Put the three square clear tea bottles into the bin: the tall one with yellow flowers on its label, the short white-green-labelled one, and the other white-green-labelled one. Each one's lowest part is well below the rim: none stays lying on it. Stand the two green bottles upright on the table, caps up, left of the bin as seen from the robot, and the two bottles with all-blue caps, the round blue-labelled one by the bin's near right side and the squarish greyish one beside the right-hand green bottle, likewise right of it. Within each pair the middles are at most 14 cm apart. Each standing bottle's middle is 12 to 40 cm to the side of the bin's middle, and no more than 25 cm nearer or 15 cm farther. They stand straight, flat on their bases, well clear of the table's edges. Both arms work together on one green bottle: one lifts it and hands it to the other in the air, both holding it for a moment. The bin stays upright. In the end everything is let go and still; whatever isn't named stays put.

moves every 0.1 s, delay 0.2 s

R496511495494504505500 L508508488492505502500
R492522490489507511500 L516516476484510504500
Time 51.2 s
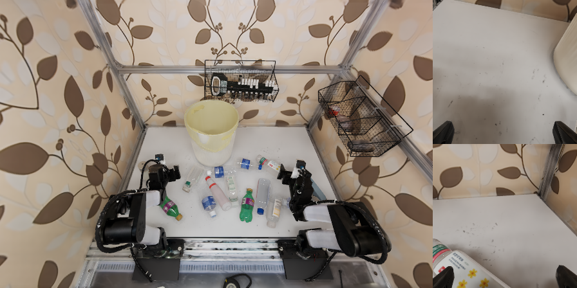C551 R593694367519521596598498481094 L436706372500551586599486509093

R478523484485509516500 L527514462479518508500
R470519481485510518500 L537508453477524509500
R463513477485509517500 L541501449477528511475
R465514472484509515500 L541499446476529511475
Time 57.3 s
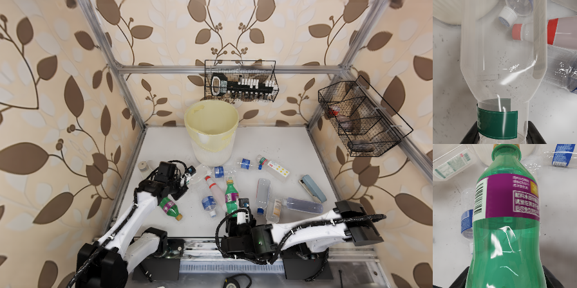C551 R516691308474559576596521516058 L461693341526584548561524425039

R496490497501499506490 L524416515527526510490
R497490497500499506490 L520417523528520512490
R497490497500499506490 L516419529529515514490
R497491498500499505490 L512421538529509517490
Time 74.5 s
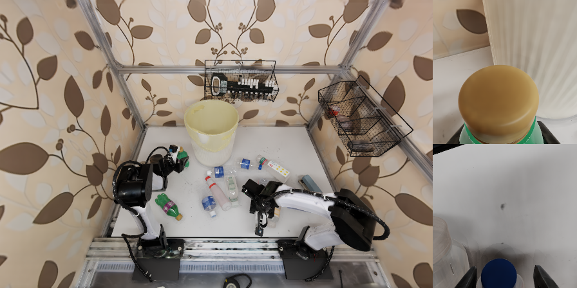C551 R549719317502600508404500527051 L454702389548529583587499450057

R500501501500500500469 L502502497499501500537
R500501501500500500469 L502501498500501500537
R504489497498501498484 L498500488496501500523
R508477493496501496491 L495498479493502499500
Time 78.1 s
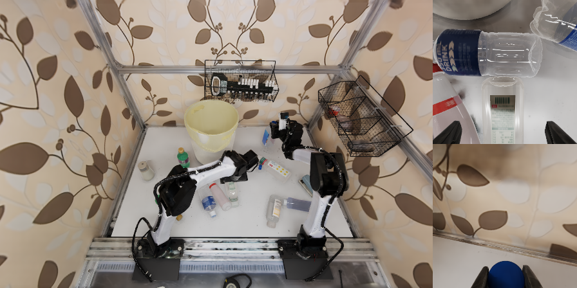C551 R578679429476518595597501524029 L517702355494594532599502513079

R499483502507499500490
R500487502506499500490
R500490502504499500490
R501494501
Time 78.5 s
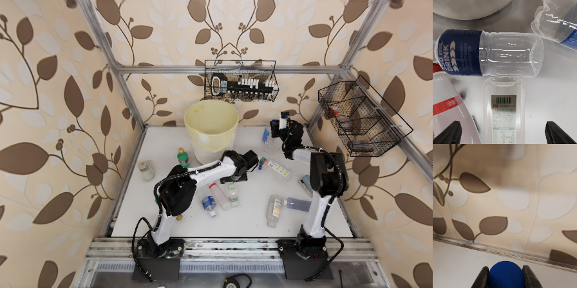C551 R578676430475514596597500525029 L517702355494594532599502513079

R501497501
hold
hold
hold
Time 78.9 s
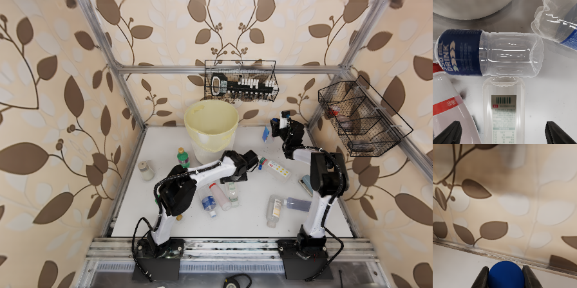C551 R578675430475511596597500526029 L517702355494594532599502513079

R500501501501500500490 L503506504501500499500
R500503501502500500490 L507512508502500497500
R500511501 L507528511502499497500
R499519500 L505540513
R499523498 L502543510
R500526497 L500539509500500499500
R500522496498500500490 L498526508500500499500
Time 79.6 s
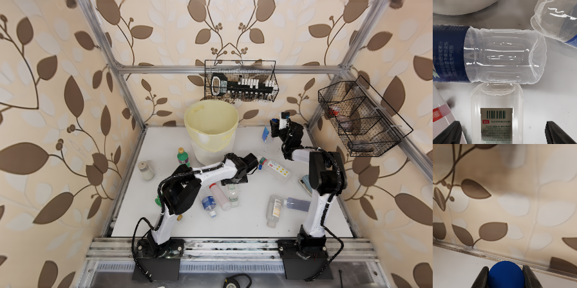C551 R578677431475509596597499526029 L518711356494594532599502513079

R499518496 L498517507500500499500
R499512496 L498509505
R500509497 L498505504
R500510497 L498504503
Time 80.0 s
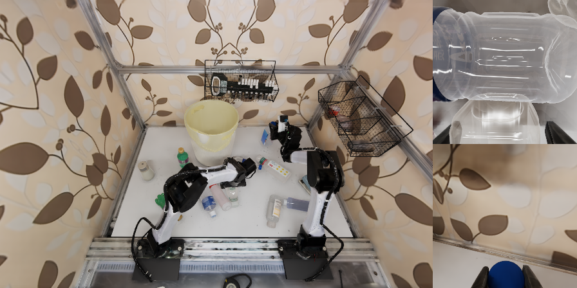C551 R578682431475510596597499526029 L518720357493595532599503513079

R500510496 L498503503
R500510496 L497503503
R500510496 L497503503
R500509497497500500540 L498503502500499500465
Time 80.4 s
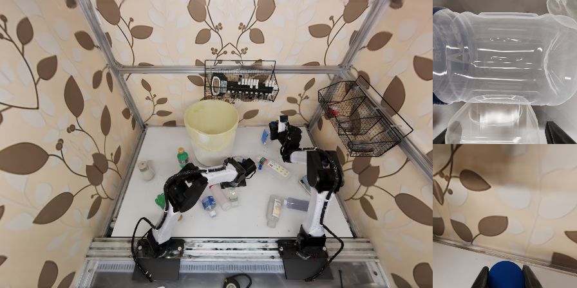C551 R578682430475509596597499526029 L518720357493594532599503513079

R500505499498500500540 L499502500500500500465
R501502490497500500533 L497491496498501502481
R503501481495499499509 L493480492496503504490
R507495463490499498505 L498454491497512505490
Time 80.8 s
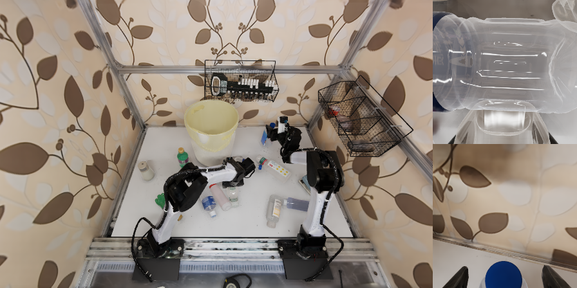C551 R578683430475510596597500526069 L517721358493594532599503514054

R509479450488499496500 L507428493499520503490
R507471451484498493500 L519407494503531497490
R502478457480497490500 L525396492506538493490
R496499465474496489500 L525394491507540487490
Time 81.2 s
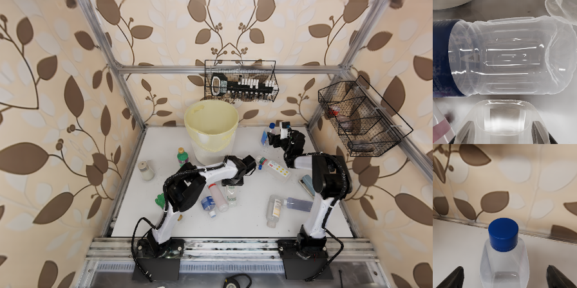C551 R580686418475522594597502525075 L517713357491595529600509503053

R494515469469495488500 L524397491506538482490
R493519474468495487500 L518400498505532476490
R492515475469494486500 L513398504505527472490
R488513476469493485500 L505396513507522468490
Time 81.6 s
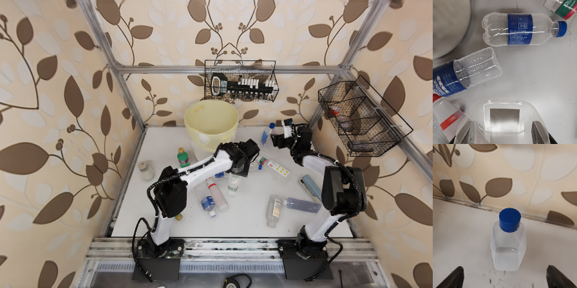C551 R581682410475543587596499528075 L525685356515593533595496468053

R487516477468491484500 L502393516509521465490
R487525476466490483500 L500393517514522464490
R487534473463490482500 L500392519518523463490
R487536467462489482500 L498392523525526464490
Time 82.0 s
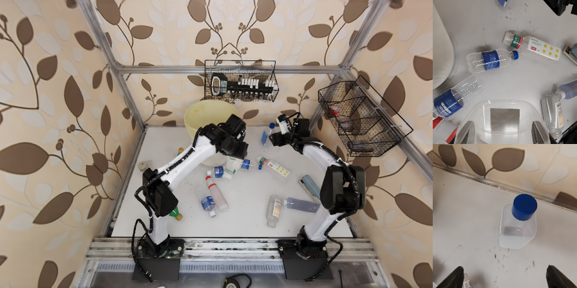C551 R578682408476565573594495535075 L525659365546583532583472452053

R487531465462488482500 L497390526531527465490
R488527461463486482500 L493396531538529468490
R489525459463486482500 L492408535542529472490
R489525455464485482482 L489432538542527479490
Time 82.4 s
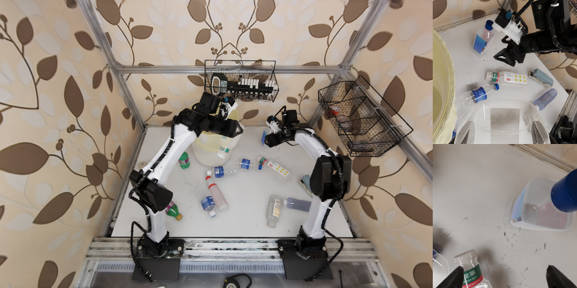C551 R573691406481586547589494546075 L520634376574557535563460434053

R488524454464485482482 L486448537542524484490
R489521456468486483490 L487463527533518489490
R490517461472487485500 L489469518526513492490
R493511468479489489500 L496469503520509494490
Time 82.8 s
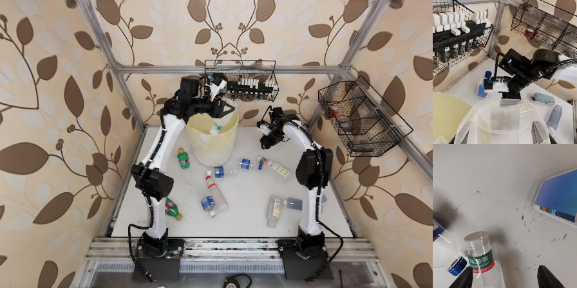C551 R567699401490598520582496558058 L512620394589531535543475413053

R495506477485492492500 L501470493515508495490
R499501480489494494500 L504472489512506496490
R501497482492496496500 L503474489510505497490
R502496482493496496500 L503475491509504497490
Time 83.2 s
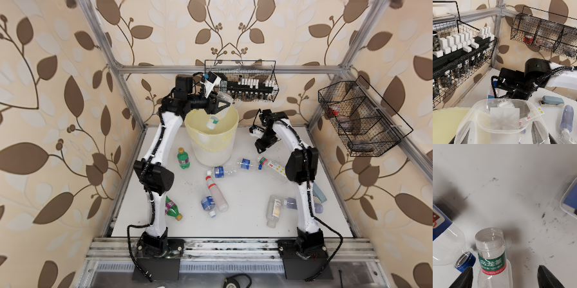C551 R563704398497600506576499564058 L510619399591524533537483409053

R502496483494497497500 L503476491509504497490
R502496484494497497500 L502484492506503497490
R501496484494497497500 L502492495503502498490
R501496485494497497500 L501495496
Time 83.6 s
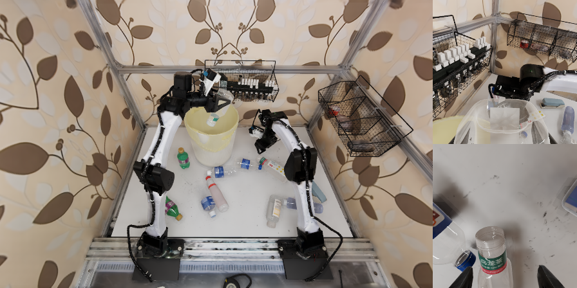C551 R563704397498600504576499565058 L510614398593520532534489407053

R500496488496498498500 L500492495
R500496493 L499492495
R501497497 L498492496
R501497499 L498493496
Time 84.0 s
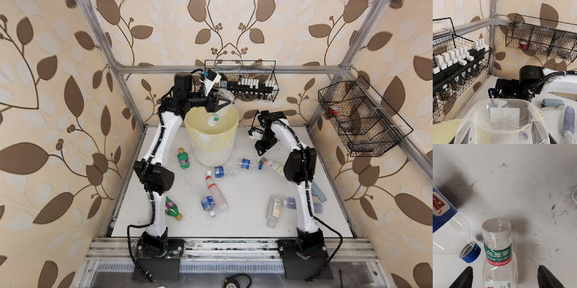C551 R563704394501600499574500567058 L510615398593519531533490406053

R501497501 L499495497
R500497501 L499497498
R500497502
R500497502
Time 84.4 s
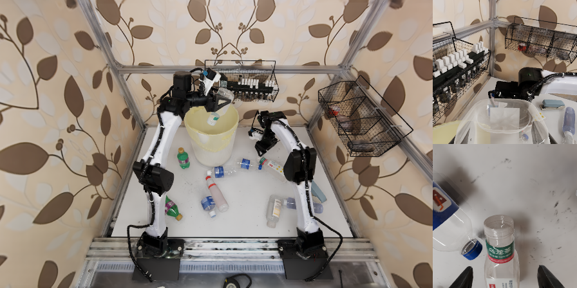C551 R563704393501600498574501567058 L510613397593518531533491406053

R500497502
R500497502
R500498502
R500498501
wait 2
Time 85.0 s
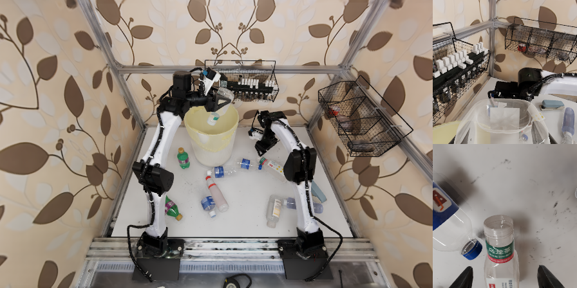C551 R563703393501600498574500567058 L510613397593518531533490406053

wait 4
R498505507503498501500 L499516505498497505490
R495513512505496501500 L499532511496495510490
R493529511504495501500 L498557519493492516490
R492543509503494501500 L498577526492491521490
R493545504501495501500 L500597532490491525490
R494541502501496501500 L501611534487492528490
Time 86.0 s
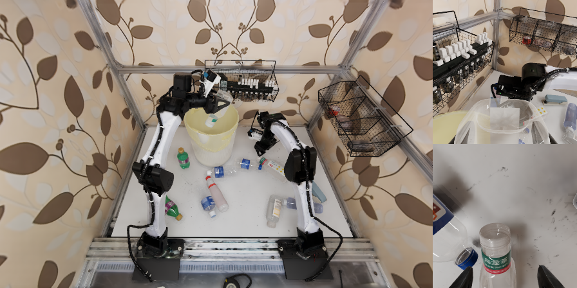C551 R563708395501600501573499569058 L509617398590526535538490408053

R494528501501497500500 L500618533487493529490
R495521498499498500500 L497615528488494529490
R495512498 L495605523491496529490
R496509498 L494601519493498528490
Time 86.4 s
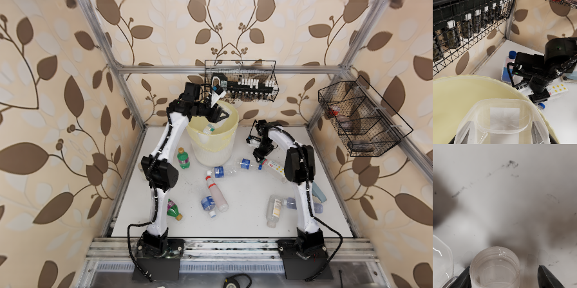C551 R563719394501600499571500570058 L509643406579549537547491412053

R497509496 L495598516493500526490
R497508496 L495594513493501524490
R497508496 L497576508494502518490
R497507496 L499560505495502513490
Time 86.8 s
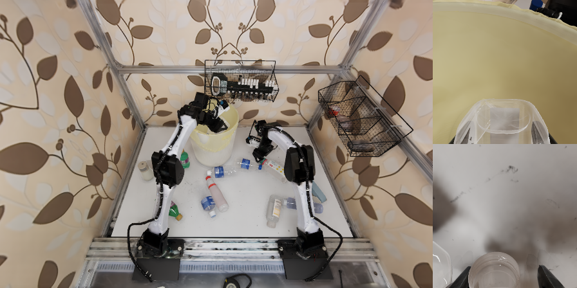C551 R563720394501600500571499570058 L508669411564569535551496414053

R497507496 L501539503497502508490
R498507497 L501528501498502506490
R500506498499499500470 L501526501497502505490
R500506499499500500470 L502526500497502504490
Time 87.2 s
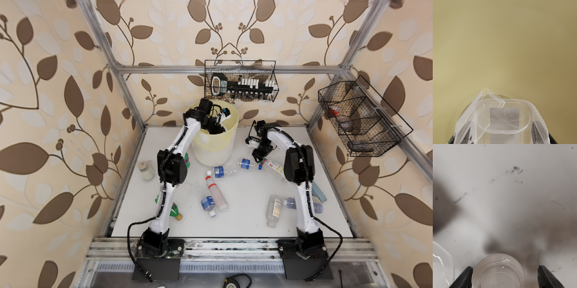C551 R562721394501600500571500571058 L507680412557576532550499414053

R502494495497500499484 L502526500497502504526
R503482491496500499490 L502525500496501504526
R503457491500499498490 L506509501497500498518
R503435493505498497490 L509489502499498491500
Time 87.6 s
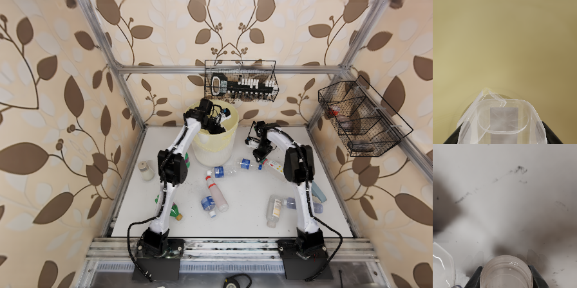C551 R562721393501600499570500571038 L507681412556576532550500413069

R502417492514496497490 L502452500501493484500
R501403490522495497490 L497422498503489479500
R498401484527492498490 L478403491503481481500
R496409483529490499490 L461391487503474484500
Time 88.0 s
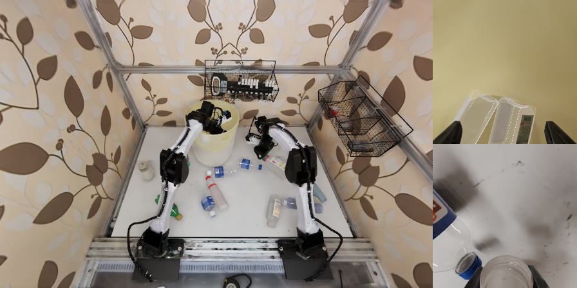C551 R562707391502600504568496573038 L509684413558576530552494415078

R489418488532487501490 L443399480500466487500
R483422494534484503490 L433415475497461491500
R475420502537480505490 L430441464491456493500
R469416508540478507490 L430456459489454494500
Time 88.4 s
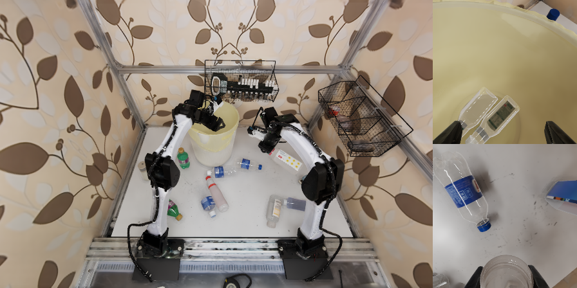C551 R559679383499595530559476577038 L499657408558568545569488429078

R464414513541477509490 L433474449486451494500
R461413515540477510490 L435483444486449494500
R456411517540478512490 L441499438486449495500
R453409516539479514490 L448510436487450496500
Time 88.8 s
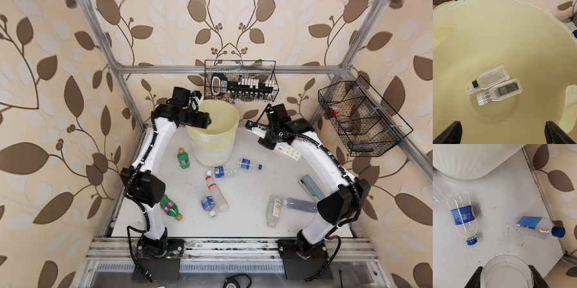C551 R550657382484579559544453576038 L481645395539572558591479464078

R450405514539480517490 L458525435487452498500
R449400512539482520490 L466534436488455500500
R447394511539483525490 L468541438491457503500
R446389509538483529490 L467544440493458506500
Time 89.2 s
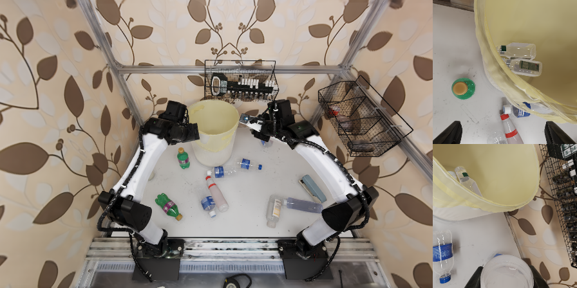C551 R536639386462557573534435568038 L469650375514581557597477510078

R443394508534483534490 L466544441498460508500
R440403507530482537490 L466543443501462510500
R436420506522480540490 L463543444505464511500
R436430504516478542490 L462543447508466512500
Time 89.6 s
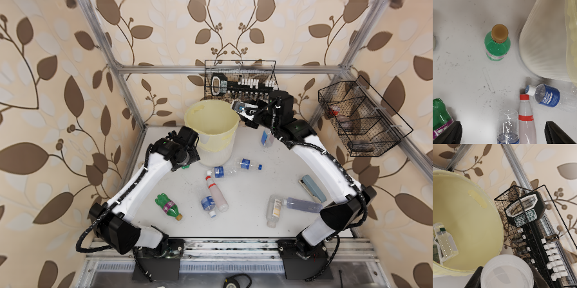C551 R519615388440523577540426553038 L464668355489588547590488543078

R441444502510478540490 L461545448509469512515
R447454499507479538490 L462546449510471511515
R461467498504483529490 L464543452510475509508
R472476499503488522490 L467540455509480507500
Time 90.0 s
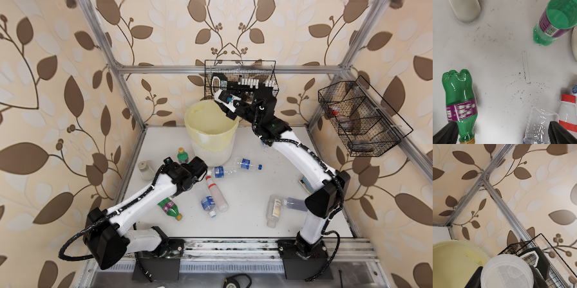C551 R498607392424495564552436557038 L456686337467585542577499563088

R488474497504493515490 L471527466508487506500
R498470496505497512490 L476517475506492506500
R503467494506498510490 L482505488506495505500
R504468495506499509490 L485499494505496505500
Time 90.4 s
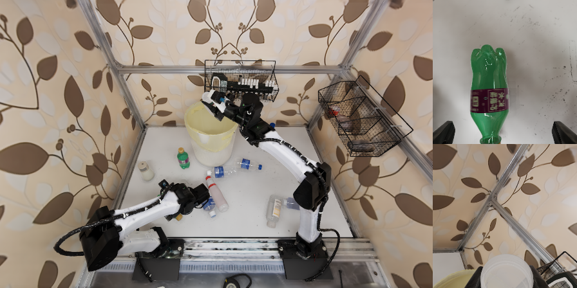C551 R487609394418486556553446565038 L450701323456581539568502573092

R504472496505499508490 L486495497504496504500
R504474496505499508490 L487494498503497504500
R503479497505500507490 L487495498502498505500
R502488499503500504490 L487495498502499505500
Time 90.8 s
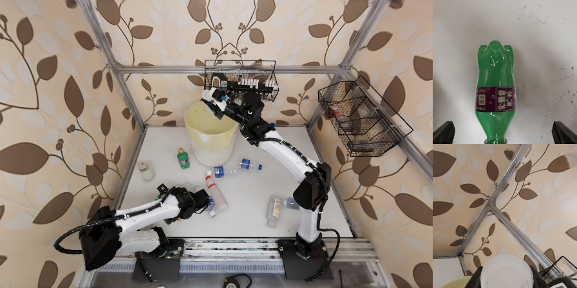C551 R488605393418482555555447564038 L449702321454580540566501575092

R501495501 L488495497502499504500
L490497497501499503500
R499503502 L494498498
R499506502 L497500499
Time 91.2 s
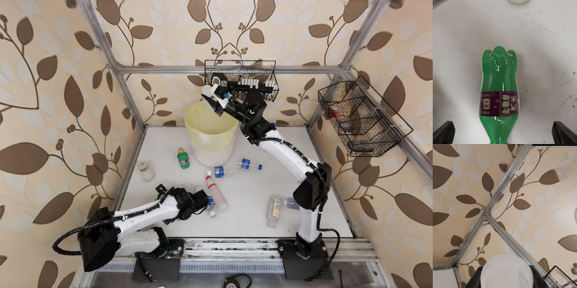C551 R488599392419475553557447563038 L447701321452578541565500576092

R499505502
R500504501
R500504501
R500504501
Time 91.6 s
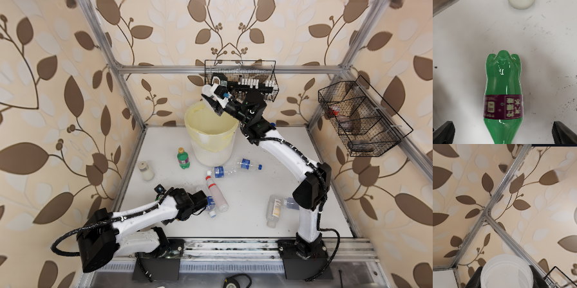C551 R488599392419475553557447563038 L446701321451577541565501576092

R500504501
R500504501
R498517508492501497490 L505509504501501498500
R495531515485502495490 L509516509503501496500
R492551526476503493490 L509530511503501495500
R491563534469506492490 L508539514504501495500
R493568537466508492490 L503540512503501496500
R495569536466510493490 L501535511503501497500
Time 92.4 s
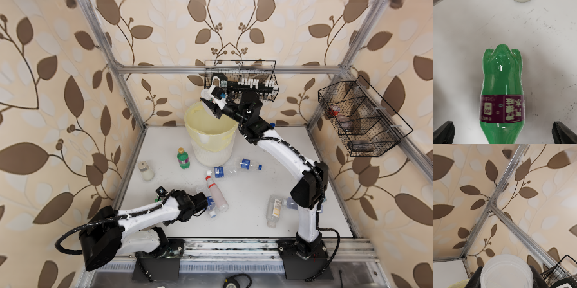C551 R486608396418486556555453569038 L445707321451577541565502576092

R498568534467511494490 L501523509502501497500
R500567532468513495490 L500516507501501499500
R502566530470514496490 L502508506
R502566528471515496490 L503504505
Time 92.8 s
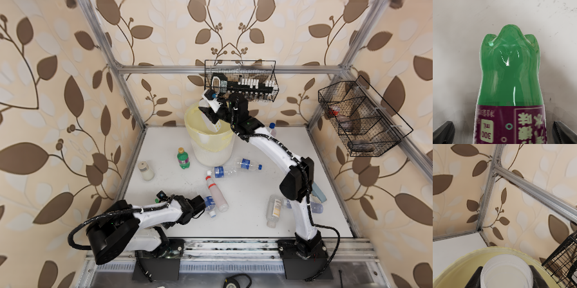C551 R482630407423512562558472577038 L443718321450577539564504577092

R503559524475514497490 L504500505
R503551521479513498490 L503500505
R504536515486510499490 L503499505
R503521511492507500490 L502499504
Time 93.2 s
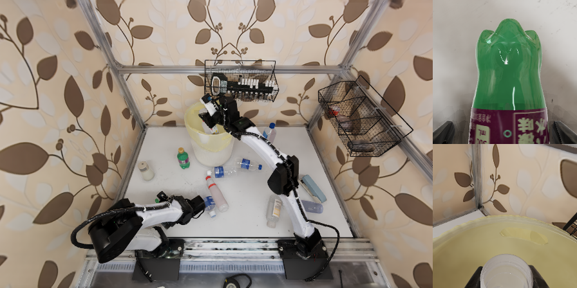C551 R481650416432532566566490574038 L443720321450577539565503576092

R504508506496505501490 L502500503501501499460
R503498504499503501490 L501500503501500499460
R503494503 L497489496497500502475
R503494502 L492478490493500504491
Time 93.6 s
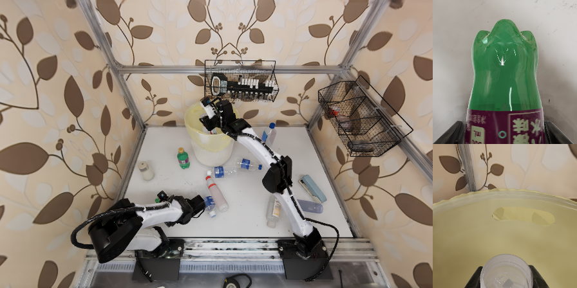C551 R481659418436539566571496571038 L443720322451577540565503576066

R503497502500502501526 L500459491490495497491
R502499503500502501526 L509445495488490488492
R499482499507497502518 L518443503486484476490
R496465495514493503500 L522448506485480468490
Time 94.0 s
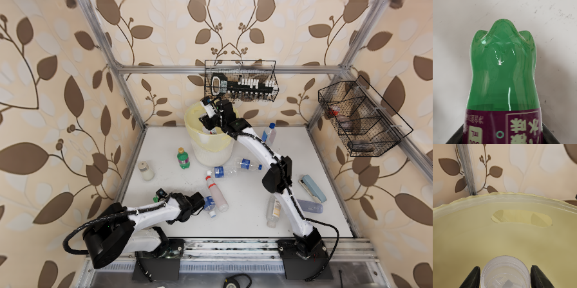C551 R481658419436539567571496570053 L443712323451579537563503578057

R502445483520487502500 L523455509484480462490
R511421471526482501500 L527458512485482458490
R532413458523479498500 L529461518487485455490
R551418452519478496500 L531462523490488452490
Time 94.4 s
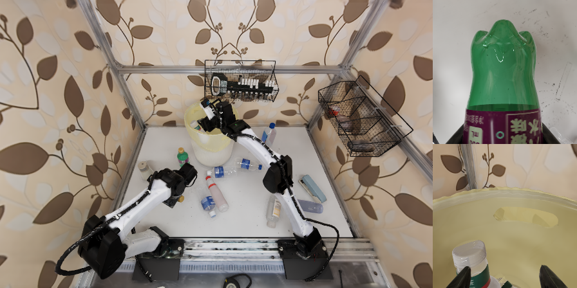C551 R480659417434537565567492573062 L447693331471593523541490591057

R565443449512479493500 L531466528492490450490
R569471447506480490500 L531467533495491448490
R565503446499481487500 L528472539497491447490
R561522446495482486500 L525475544499491446490
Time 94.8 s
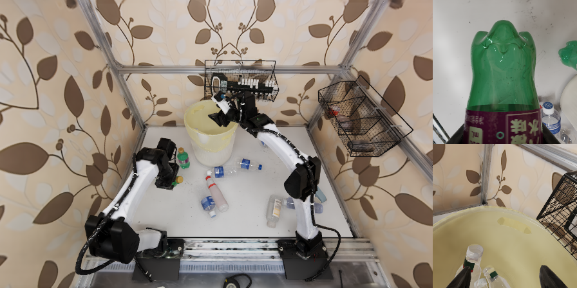C551 R498637406425531559555478581062 L450682342508599514514485598057

R557539451493483487500 L519486546500490447490
R556546456492485489500 L515495547501488447490
R549555463491486490500 L511512538500488454490
R543559468491486492500 L509526529499489461490
